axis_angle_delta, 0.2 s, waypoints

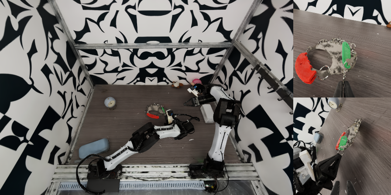R 408 -230 151, -1 92 -39, 56 -32 -76, 12. L 346 -92 71, 88 33 -33, 36 -93 4, 1. Camera -116 62 885, 62 -1 -78, -1 -100 1

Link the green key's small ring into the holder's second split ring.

right position: 0.0 0.0 0.0; rotation: -0.68 0.46 0.57 0.1; gripper: 1.2
left position: -0.6 -0.5 -2.6; rotation: 0.86 -0.41 -0.29 3.5; gripper: 0.0
